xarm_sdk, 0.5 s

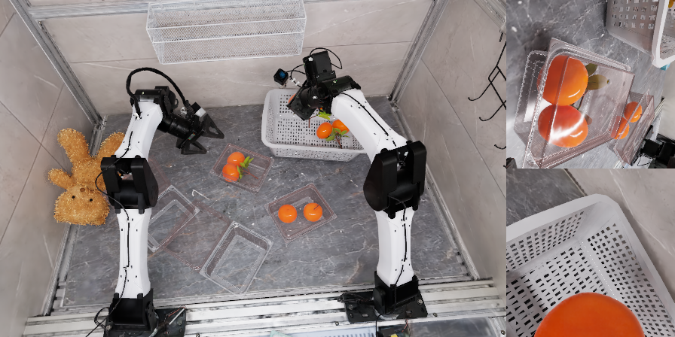R 555 -151 211, 65 18 -74, 65 -64 41, 53. L 478 125 137, -7 -76 -64, -5 -64 76, 92. Camera -126 24 889, 55 -2 -83, -7 -100 -2
right.set_servo_cartesian([555.1, -150.7, 210.7, 151.3, -32.3, 61.7])
right.set_gripper_position(488)
left.set_servo_cartesian([478.3, 124.8, 137.2, 130.2, 0.3, -5.2])
left.set_gripper_position(844)

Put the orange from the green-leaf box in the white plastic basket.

right.set_servo_cartesian([594.3, -180.8, 153.8, 150.4, -33.0, 60.5])
right.set_gripper_position(446)
left.set_servo_cartesian([478.1, 124.6, 137.3, 130.1, 0.4, -5.2])
left.set_gripper_position(847)
